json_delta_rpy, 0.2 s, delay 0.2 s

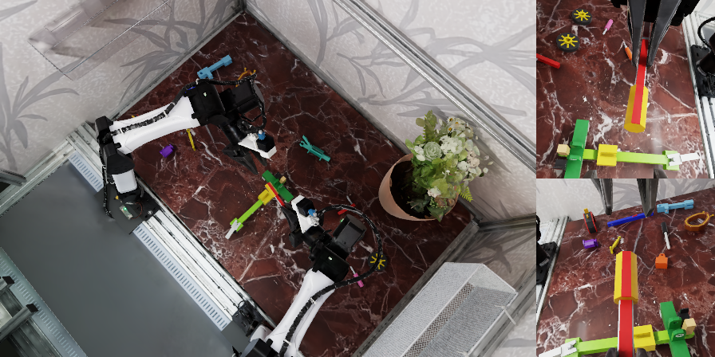R 298 -101 236, 3 93 -37, 97 -11 -21, 9. L 322 29 270, -11 -82 -57, -97 -5 26, 32. Camera 179 -152 1166, 15 15 -98, 71 -70 0

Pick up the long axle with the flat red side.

{"right": {"position": {"x": -0.9, "y": -0.1, "z": -0.2}, "rotation": {"roll": 0.3, "pitch": 0.3, "yaw": 0.0}, "grip": 0.00}, "left": {"position": {"x": 0.4, "y": -2.1, "z": -0.8}, "rotation": {"roll": -1.2, "pitch": -0.9, "yaw": -1.4}, "grip": 0.35}}
